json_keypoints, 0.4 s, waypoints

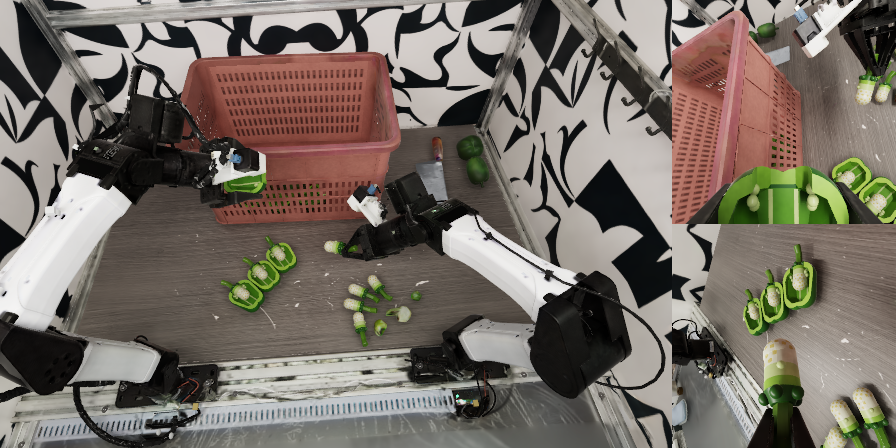R 203 -89 170, 12 75 -66, 41 -64 -65, 11. L 282 83 329, 33 -73 -60, -87 2 -50, 66. Camera -186 -45 841, 57 -3 -82, -7 -100 -2
{"right": {"points": [188.5, -178.7, 249.0, 196.4, -79.4, 180.3, 209.0, -99.1, 160.2]}, "left": {"points": [242.7, 169.7, 401.3, 245.2, 83.4, 307.6, 319.3, 81.7, 350.2]}}

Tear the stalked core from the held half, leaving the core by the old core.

{"right": {"points": [166.4, -193.7, 228.3, 189.5, -117.5, 138.0, 197.3, -133.5, 128.7]}, "left": {"points": [266.4, 176.7, 460.0, 278.6, 93.9, 364.6, 351.5, 102.1, 402.6]}}
